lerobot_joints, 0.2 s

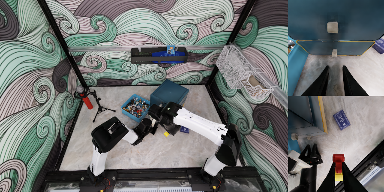R joints 51 95 86 -84 19 100, 220 -118 171, 23 -25 -94, -74 -67 0, 17. L joints -48 116 44 44 -8 -4, 337 -45 41, 69 -57 -45, -64 -77 0, 32. Camera -130 38 871, 65 0 -76, -2 -100 -1
{"right_j1.pos": 50.8, "right_j2.pos": 95.4, "right_j3.pos": 85.9, "right_j4.pos": -84.2, "right_j5.pos": 19.4, "right_j6.pos": 99.8, "right_grip.pos": 18, "left_j1.pos": -48.3, "left_j2.pos": 115.7, "left_j3.pos": 44.5, "left_j4.pos": 43.7, "left_j5.pos": -7.9, "left_j6.pos": -4.3, "left_grip.pos": 34}

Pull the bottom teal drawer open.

{"right_j1.pos": 50.8, "right_j2.pos": 95.4, "right_j3.pos": 85.9, "right_j4.pos": -84.2, "right_j5.pos": 19.4, "right_j6.pos": 99.8, "right_grip.pos": 0, "left_j1.pos": -47.3, "left_j2.pos": 120.1, "left_j3.pos": 50.0, "left_j4.pos": 44.6, "left_j5.pos": -6.7, "left_j6.pos": -3.4, "left_grip.pos": 34}
